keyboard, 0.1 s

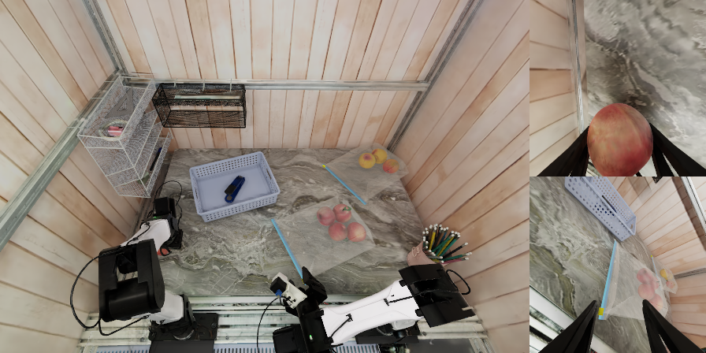R 107 745 222, -12 42 90, 63 -67 39, 59. L -364 838 373, -41 89 18, 91 40 9, 70. Camera 882, 1 77 63, 100 -1 0

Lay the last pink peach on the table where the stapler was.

L> d1 r1 w1 k1 e1 l1 x2
